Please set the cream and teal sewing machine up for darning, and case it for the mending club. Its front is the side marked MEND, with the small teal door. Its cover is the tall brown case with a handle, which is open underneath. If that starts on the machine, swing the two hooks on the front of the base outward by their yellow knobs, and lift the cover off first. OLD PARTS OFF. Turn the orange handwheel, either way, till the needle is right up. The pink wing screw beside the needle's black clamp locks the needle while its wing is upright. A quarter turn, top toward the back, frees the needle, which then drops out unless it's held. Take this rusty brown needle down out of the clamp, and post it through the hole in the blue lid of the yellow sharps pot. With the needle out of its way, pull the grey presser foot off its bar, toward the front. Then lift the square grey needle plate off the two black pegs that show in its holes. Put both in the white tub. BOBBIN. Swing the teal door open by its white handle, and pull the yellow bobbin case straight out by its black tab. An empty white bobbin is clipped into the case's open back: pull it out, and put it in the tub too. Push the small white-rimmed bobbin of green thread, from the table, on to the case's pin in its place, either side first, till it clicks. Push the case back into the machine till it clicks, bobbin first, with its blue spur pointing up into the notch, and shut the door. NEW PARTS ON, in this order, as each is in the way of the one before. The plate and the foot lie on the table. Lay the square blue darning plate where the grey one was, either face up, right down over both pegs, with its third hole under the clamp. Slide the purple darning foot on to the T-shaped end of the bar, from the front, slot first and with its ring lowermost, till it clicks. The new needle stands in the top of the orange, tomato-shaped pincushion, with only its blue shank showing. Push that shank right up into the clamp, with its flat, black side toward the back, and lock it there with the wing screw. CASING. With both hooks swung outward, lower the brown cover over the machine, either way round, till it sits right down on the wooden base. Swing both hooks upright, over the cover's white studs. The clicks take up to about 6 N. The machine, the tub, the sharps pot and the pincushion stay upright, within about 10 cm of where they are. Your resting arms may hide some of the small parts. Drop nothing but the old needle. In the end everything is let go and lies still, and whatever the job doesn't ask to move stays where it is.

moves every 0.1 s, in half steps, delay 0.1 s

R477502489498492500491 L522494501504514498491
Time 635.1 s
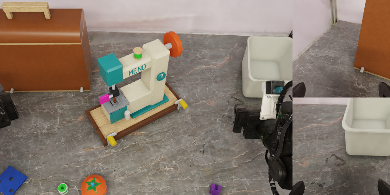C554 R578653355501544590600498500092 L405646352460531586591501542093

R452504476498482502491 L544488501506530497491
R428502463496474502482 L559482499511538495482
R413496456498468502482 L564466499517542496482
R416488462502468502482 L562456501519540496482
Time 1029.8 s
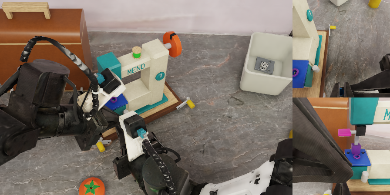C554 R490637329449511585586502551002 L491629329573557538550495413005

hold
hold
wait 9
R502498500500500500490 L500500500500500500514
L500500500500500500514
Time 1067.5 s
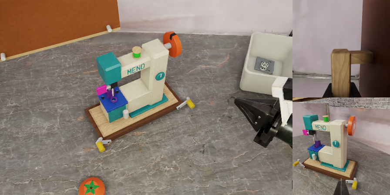C554 R555623338421505561561501579000 L455533362486501599506600499018

L549498478501482494490
L551498476501480492490
L535496478503480492490
L547500479503484492490
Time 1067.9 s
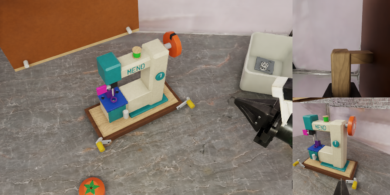C554 R555623338421505561561501579000 L467533359483501599507600500018

L552504484501482494490
L536502488501484494490
L549510492500488496490
L553516494498488496490
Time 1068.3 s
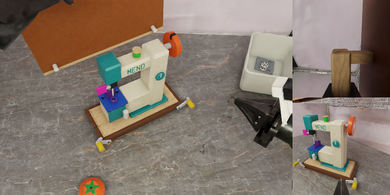C554 R555623338421505561561501579000 L477534358478500598508600502018

L560516501500488496490
L564518503500490496490
L552522502498492500490
L538518502498494500490
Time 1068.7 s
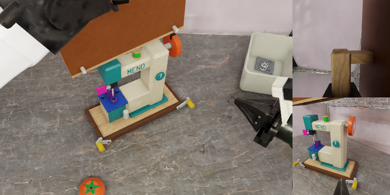C554 R555623338421505561561501579000 L486537360475499597510599503018

L526514499
L521510496
L517508496
L517512496
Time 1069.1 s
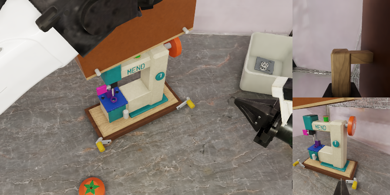C554 R555623338421505561561501579000 L490538361474499597511599504018

L515516496
L516518498
L518524500495500505490
L522532501493500509490
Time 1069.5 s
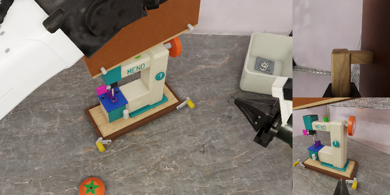C554 R555623338421505561561501579000 L490538361474498596513599506018

L524536503493500511490
L522532501491500511490
L518528500493500509490
L514524498493500509490
